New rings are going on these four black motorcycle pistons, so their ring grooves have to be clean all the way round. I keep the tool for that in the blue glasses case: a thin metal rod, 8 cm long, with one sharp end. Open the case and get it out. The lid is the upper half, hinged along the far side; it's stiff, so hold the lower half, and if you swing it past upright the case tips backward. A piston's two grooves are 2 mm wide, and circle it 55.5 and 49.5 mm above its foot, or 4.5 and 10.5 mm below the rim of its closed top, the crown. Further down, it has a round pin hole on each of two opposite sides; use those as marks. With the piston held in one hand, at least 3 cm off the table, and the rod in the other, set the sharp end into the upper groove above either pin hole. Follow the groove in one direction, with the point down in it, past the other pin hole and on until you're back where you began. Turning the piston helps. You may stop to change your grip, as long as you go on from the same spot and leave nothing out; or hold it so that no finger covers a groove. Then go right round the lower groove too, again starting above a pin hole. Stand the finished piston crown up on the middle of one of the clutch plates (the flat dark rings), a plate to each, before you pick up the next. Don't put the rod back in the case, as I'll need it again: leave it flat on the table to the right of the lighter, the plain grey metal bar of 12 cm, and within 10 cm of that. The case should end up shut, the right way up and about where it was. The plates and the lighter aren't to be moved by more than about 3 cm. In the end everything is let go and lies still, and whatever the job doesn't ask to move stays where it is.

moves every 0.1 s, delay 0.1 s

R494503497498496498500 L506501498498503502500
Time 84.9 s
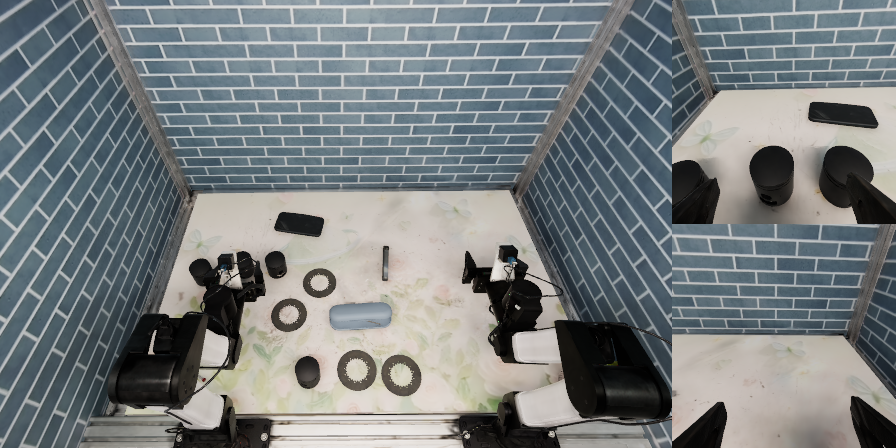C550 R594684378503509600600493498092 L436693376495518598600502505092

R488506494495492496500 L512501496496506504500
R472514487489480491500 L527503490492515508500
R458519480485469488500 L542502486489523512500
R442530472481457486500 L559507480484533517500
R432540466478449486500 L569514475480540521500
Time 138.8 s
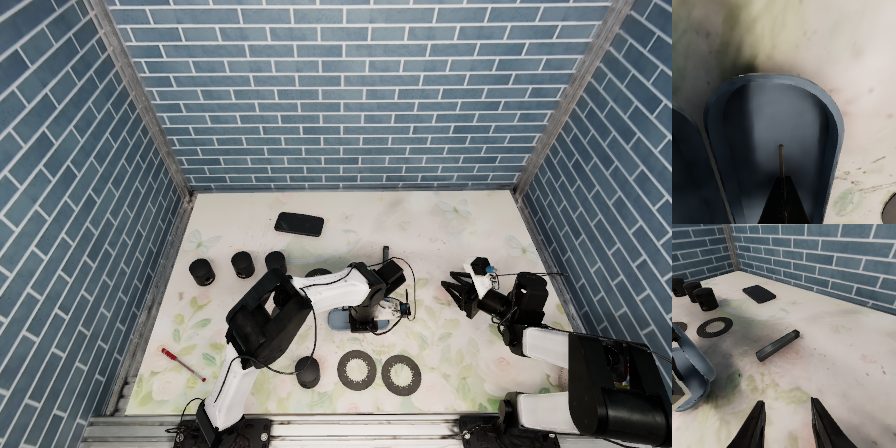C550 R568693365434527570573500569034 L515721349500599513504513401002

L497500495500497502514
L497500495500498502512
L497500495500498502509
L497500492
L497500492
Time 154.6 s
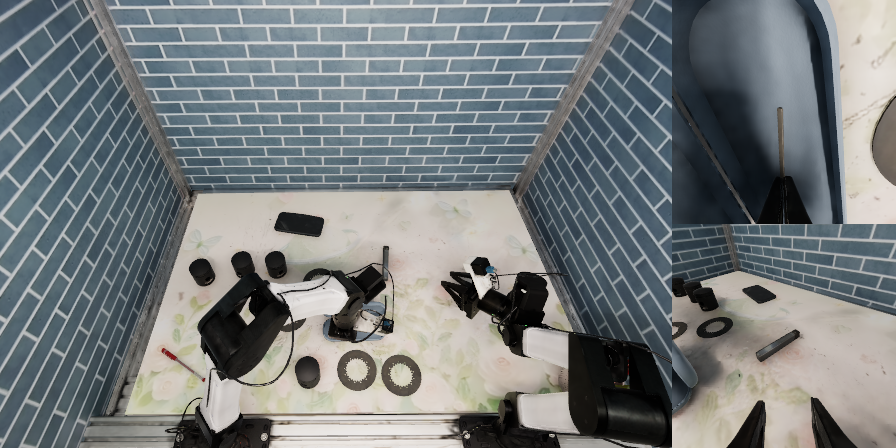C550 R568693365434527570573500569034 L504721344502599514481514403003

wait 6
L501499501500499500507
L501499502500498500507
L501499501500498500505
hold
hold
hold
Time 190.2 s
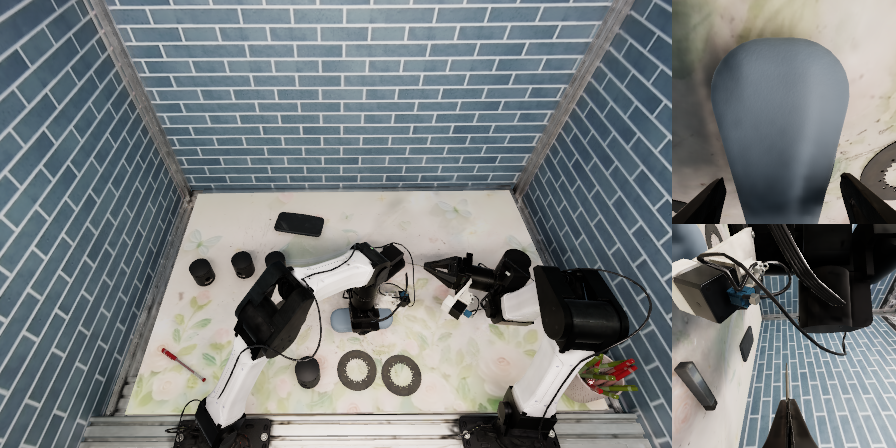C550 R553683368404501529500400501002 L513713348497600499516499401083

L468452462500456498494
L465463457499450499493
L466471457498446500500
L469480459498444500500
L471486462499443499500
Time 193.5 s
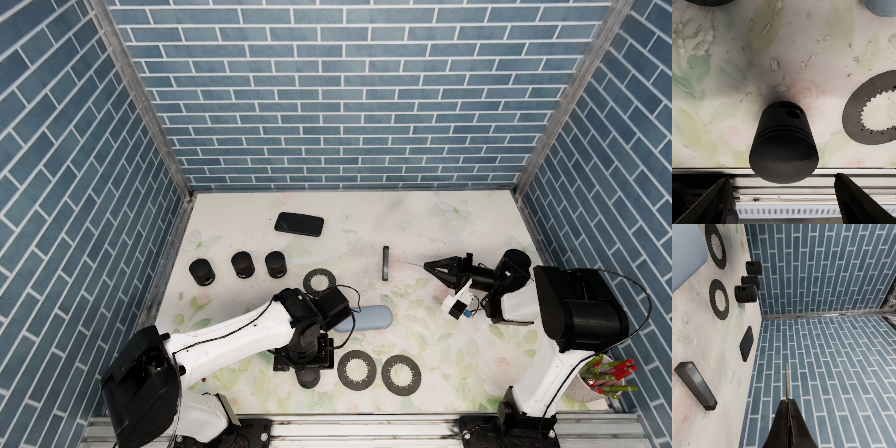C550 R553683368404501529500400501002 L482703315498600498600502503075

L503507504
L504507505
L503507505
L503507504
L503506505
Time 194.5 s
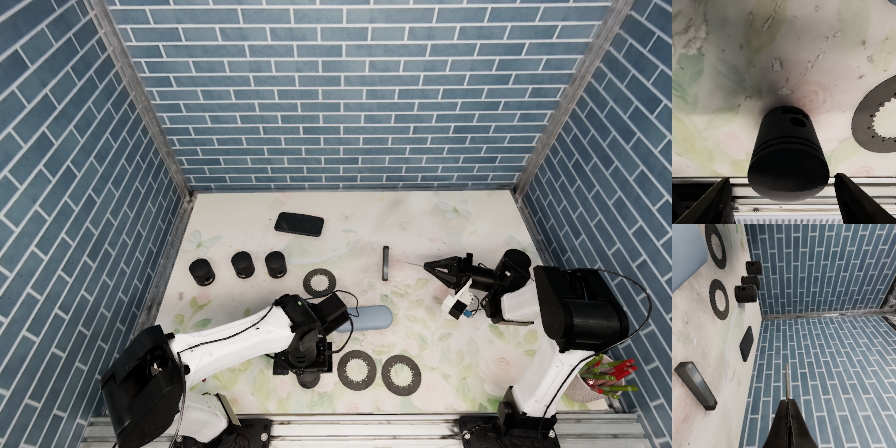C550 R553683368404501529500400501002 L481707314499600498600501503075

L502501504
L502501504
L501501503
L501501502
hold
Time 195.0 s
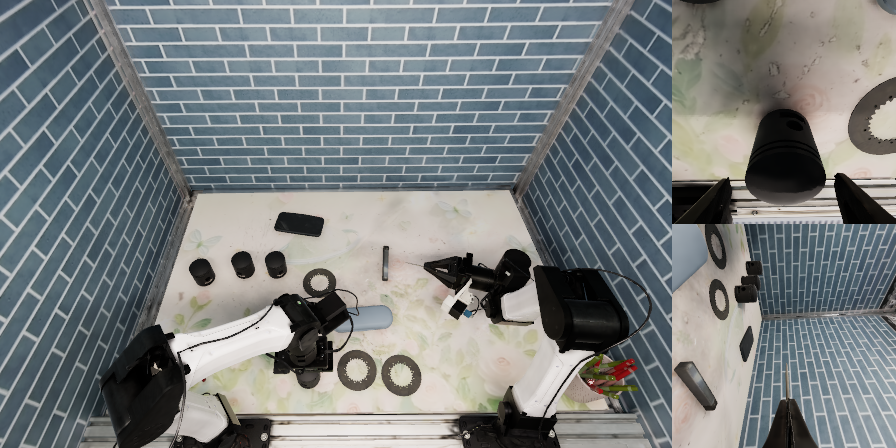C550 R553683368404501529500400501002 L482707315500600499600500503075

hold
hold
hold
hold
hold
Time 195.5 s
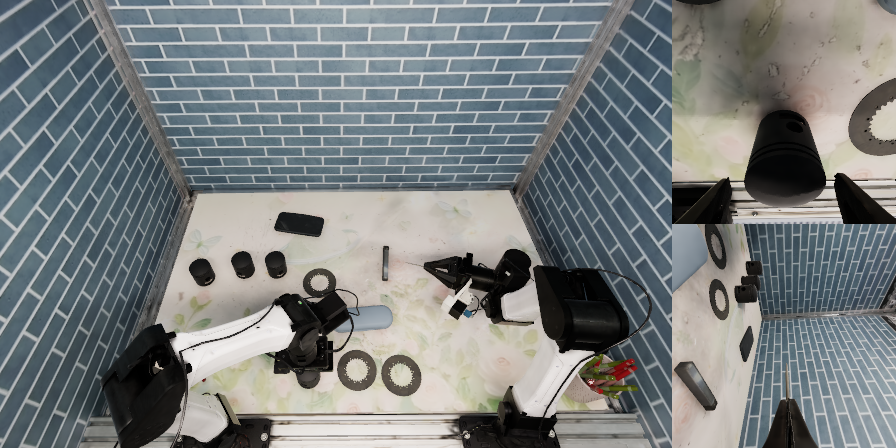C550 R553683368404501529500400501002 L482707315499600499600501502075

hold
L500501500500500500492
L500501500500500500492
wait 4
L500502500
L499502499
L499502499
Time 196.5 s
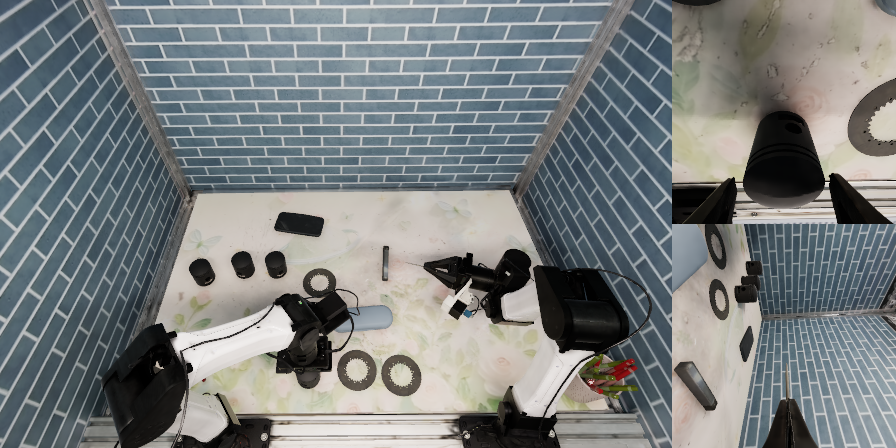C550 R553683368404501529500400501002 L482707315500600499600500502068

hold
hold
hold
hold
L500500500500500500460
L500500500500500500460
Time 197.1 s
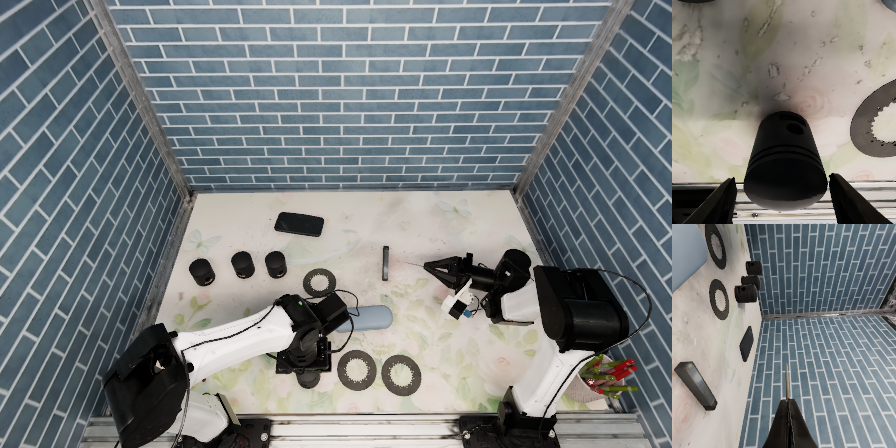C550 R553683368404501529500400501002 L482708315499600499600501502056

L500500500500500500460
L500500500500500500460
L500500500500500500460
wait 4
L500496500500501500490
L500492500500503500490
L502485500500511500490
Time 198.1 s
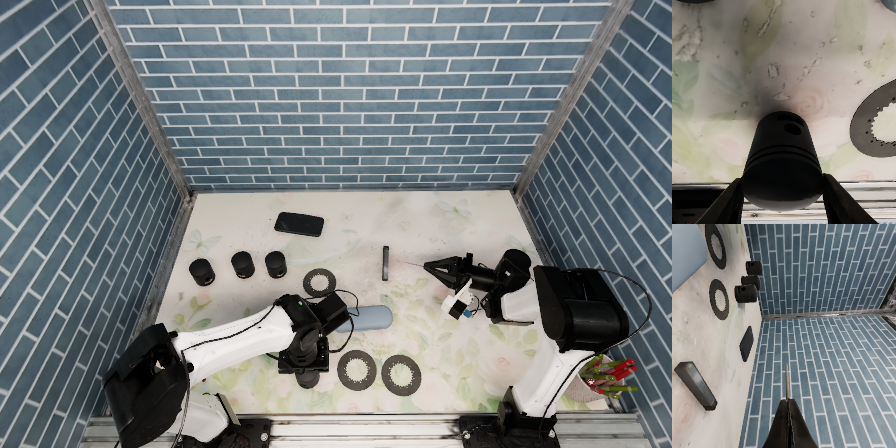C550 R553683368404501529500400501002 L482708315499600499600501502056

L504478501500519500490
L508474503501532499490
L511474503501543499490
L511477502500552499490
L511480501500557500490
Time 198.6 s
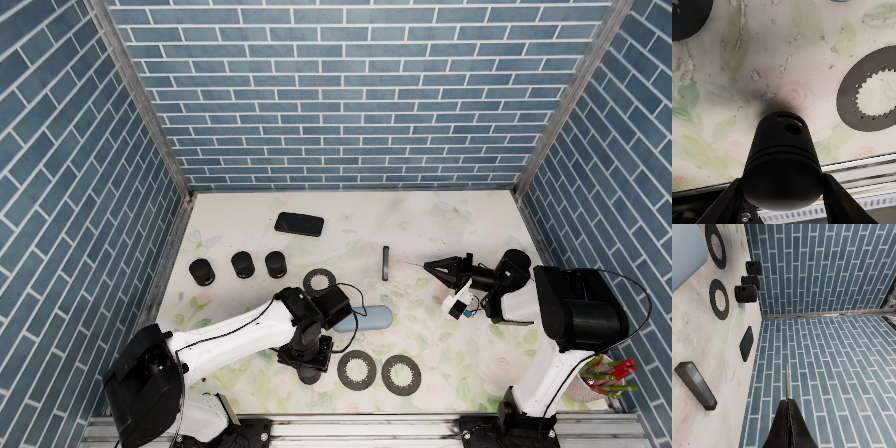C550 R553683368404501529500400501002 L484701316500600499594500467056

L511481501500560500490
L512481501500562500490
L513481501500562500490
L513481502500563499490
L513481502500563499490
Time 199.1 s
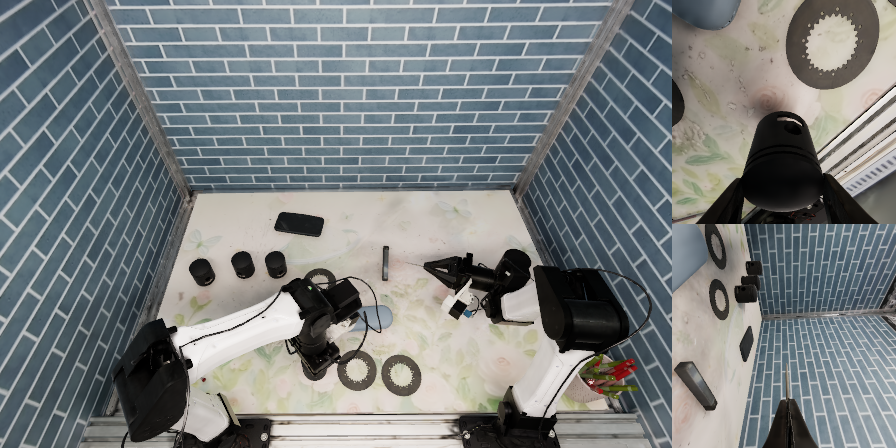C550 R553683368404501529500400501002 L487696317499600498549499413056

L512481501501563499490
R494500495500498500499 L513481501501563499490
R487500490500495500499 L513481501500563499490
R470501476500488500499 L513481502500563499490
R455501463500482500499 L513481501500563499490
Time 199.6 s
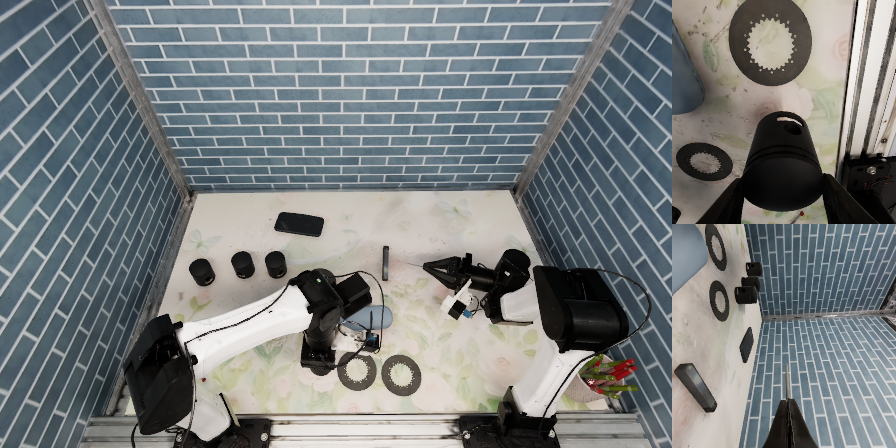C550 R551684366403501526500400501002 L491691318498600499478499403056

R444500452501477500499 L513481500500563499490
R442499449502476500499 L512481500500563499490
R442499449502475501499 L512481500500563499490
R443499450502476501499 L512481500500563500490
R451500456501479501499 L511482499499559500490
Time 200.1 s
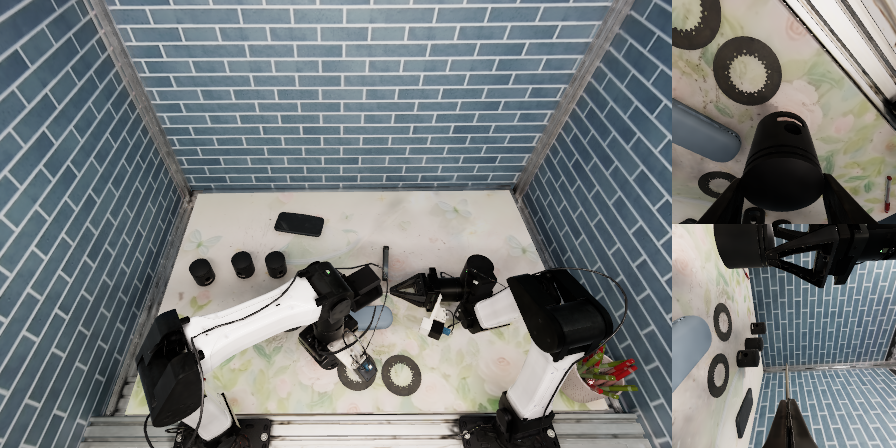C550 R526683346400500492500400500002 L495686319499600500418499443056

R459502463500482500499 L510483498499554500490
R471503476499488500499 L507487498499542500490
R479504482499491499499 L505489497499532500490
R487506489498495499499 L503491496499521500490
R491505493498497499499 L503492496499513500490
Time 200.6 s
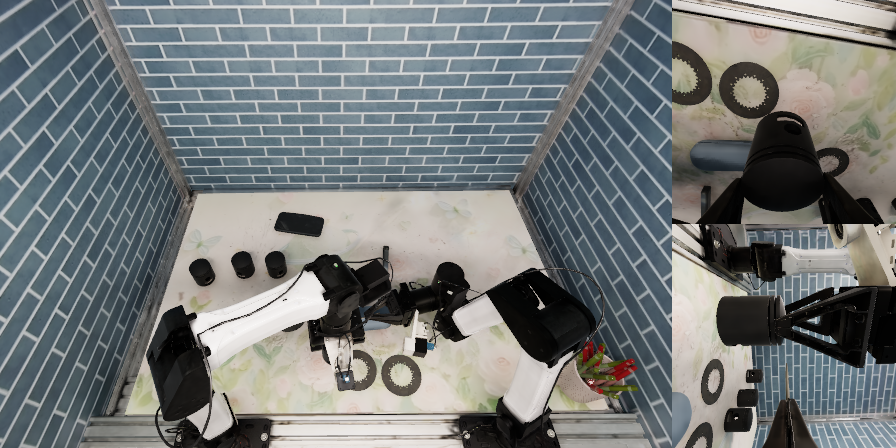C550 R514682334404500473501400499002 L498684320499600500401499486056

R494505497 L503493496499507499490
R496505500 L503493497499504499490
R496505501 L503493497
R497505501 L503493497
R496505501 L503495497
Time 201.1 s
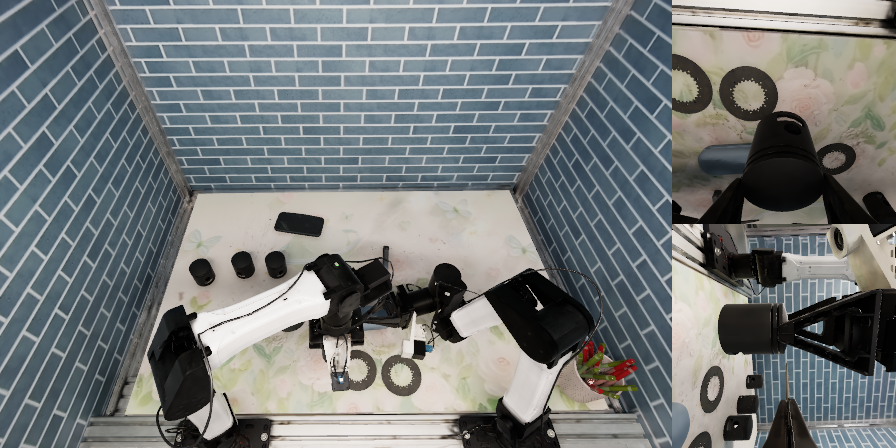C550 R514682333404500471501400499002 L498682320499600500400499494056

R496505501 L501497497
R497504501 L500499497
R498501501
hold
hold
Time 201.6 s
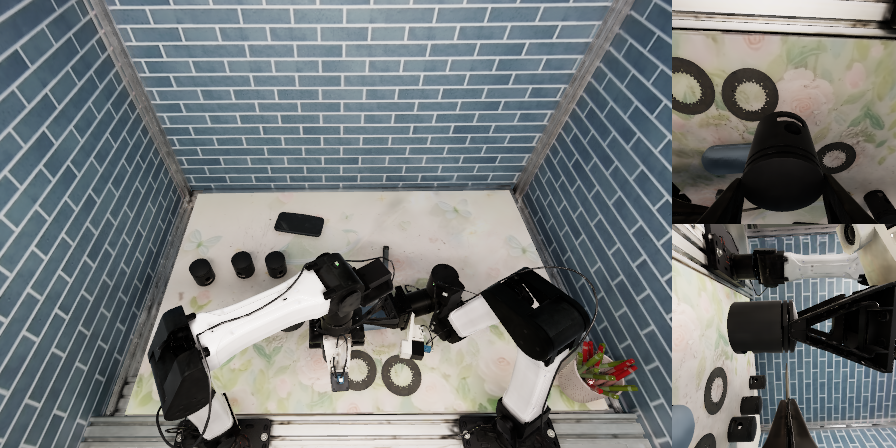C550 R513684333404500471500400501002 L498682319499600499400499495056

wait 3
R500499500
R500498500
R499498497500498500499
R498498494500497500499
R498498493500497500499
R498499493500496500499
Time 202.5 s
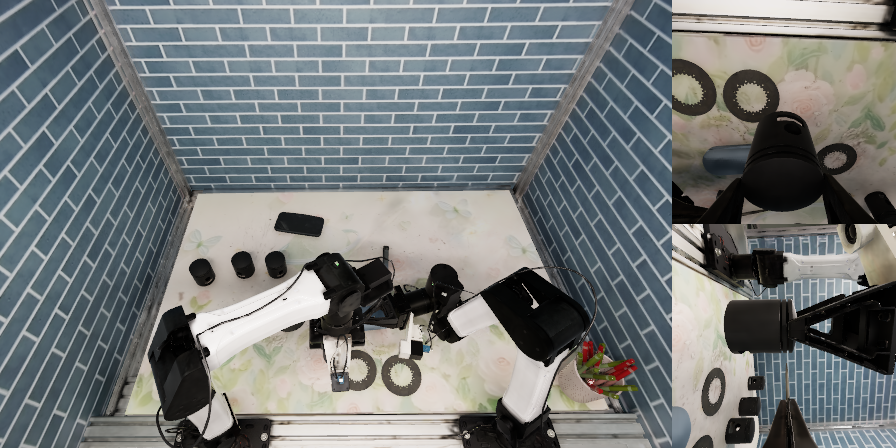C550 R512683332405500470500400500002 L498682319499600499400499495056

R499499493500496500499
R500499494500497500499
R501500495
R501500496
R501500496
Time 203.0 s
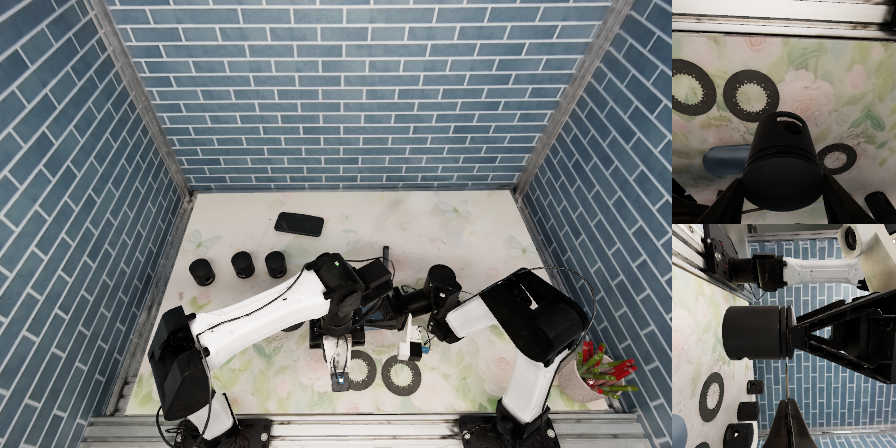C550 R511683331405500469500400500002 L498682319499600499400499495056

R501500496
R502500497
R502500497
R501500497
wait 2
R501498499
R501497499
R501497499
R501497499
R501498499
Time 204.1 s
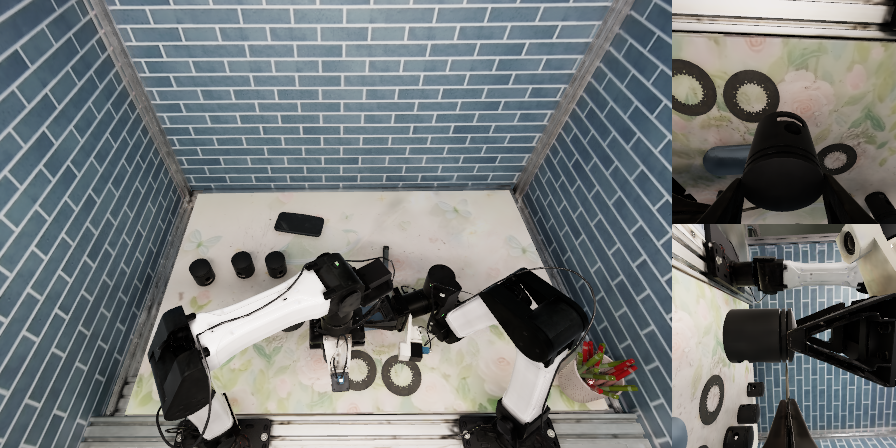C550 R511683331405500468500400500002 L498682319499600499400499495056

R501499499
hold
hold
hold
hold
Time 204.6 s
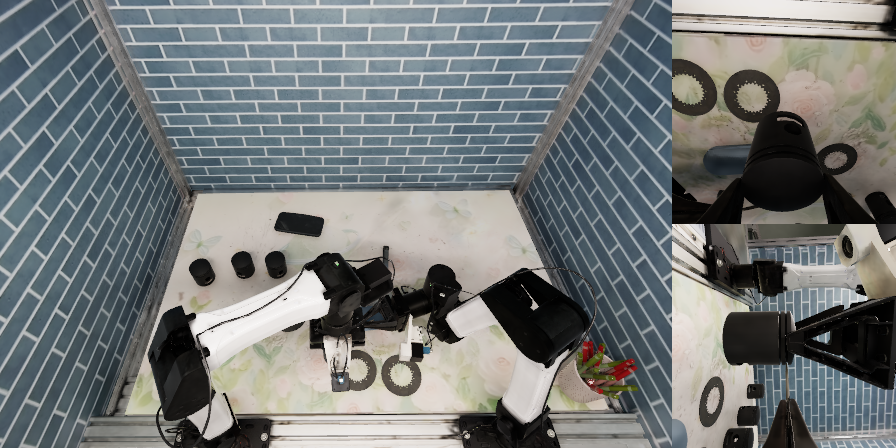C550 R511683330406500467500400500002 L498682319499600499400499495056

L500500501501492500490
R500501501 L500500501501483500490
L500500501500467500490
L500500501500455500490
L500500500500446501490
L500500500500441500490
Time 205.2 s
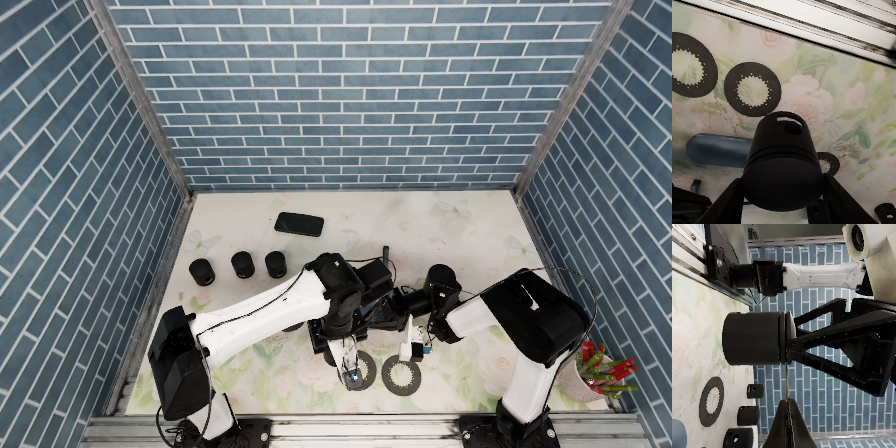C550 R511683330406500467500400500002 L498682319499600499408499461056

L500500501500447500490
L499500500500455501490
L499500500500470501490
L499500500500481500490
L499500500500490500490
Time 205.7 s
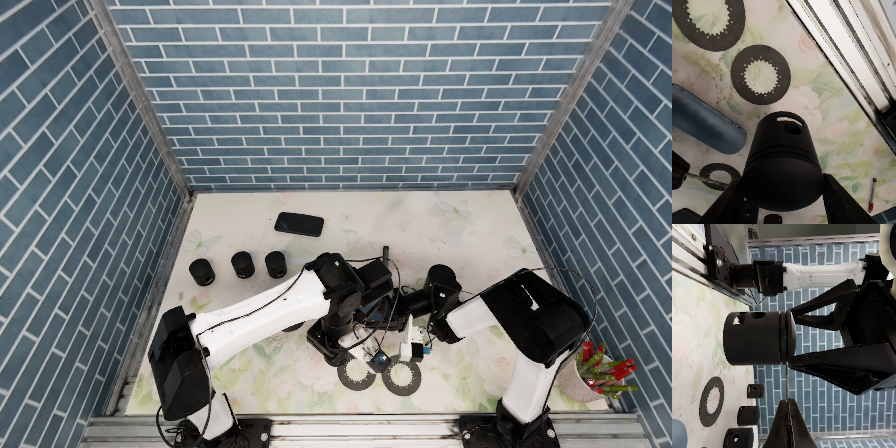C550 R511683330406500467500400500002 L499682319499600499435499424056

L499500501500494501490
L499500501500496501490
L499500500
hold
hold
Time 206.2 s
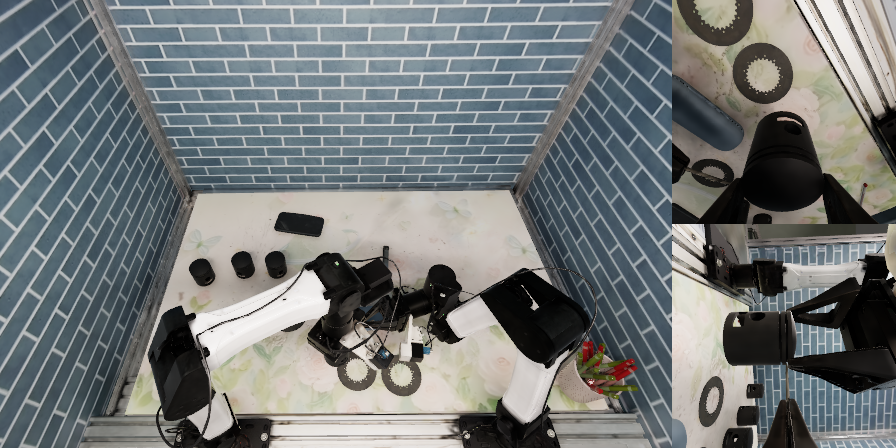C550 R511683330406500467500400500002 L499682319499600499441499420056

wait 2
R500501499
hold
L500501501501492500490
L500500501501484500490
R499500499 L500500501501468500490
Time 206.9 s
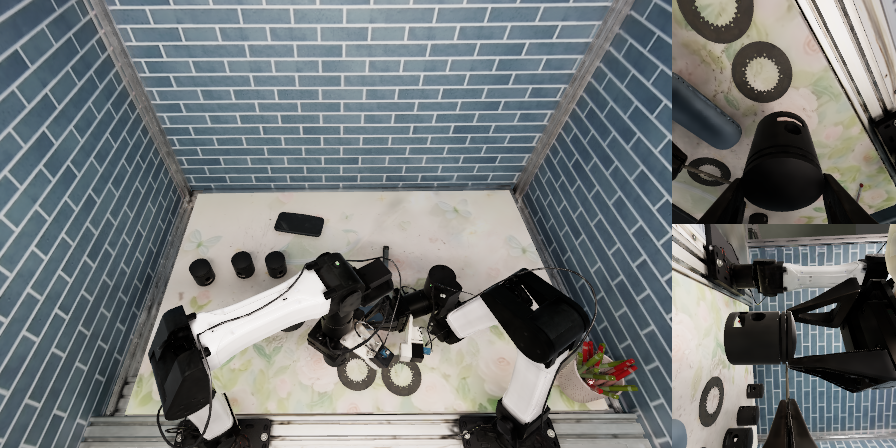C550 R512683330406500467500400500002 L498682319499600499446498416056

L500500501501456500490
L501500500501447500490
L501500500501443500490
L501500500500449500490
L500500501500457500490
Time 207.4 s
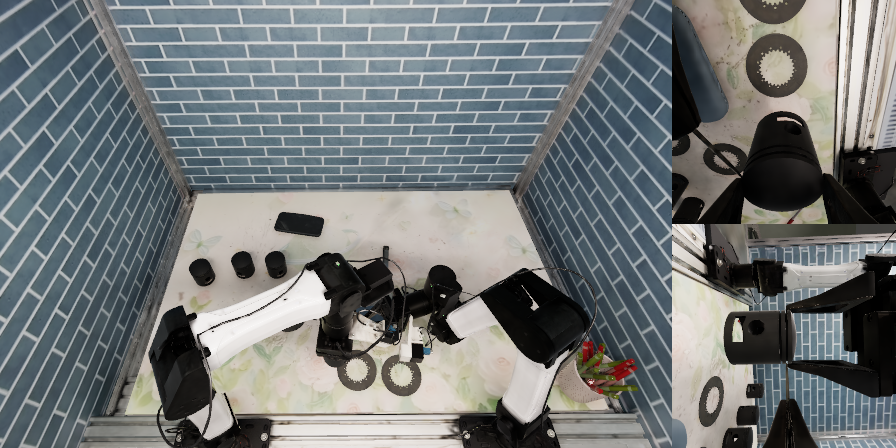C550 R512683330406500467500400499002 L499682319498600499494499400056

L500500501501471499490
L501500501501483499490
L501500501501491499490
L500500501501495499490
hold
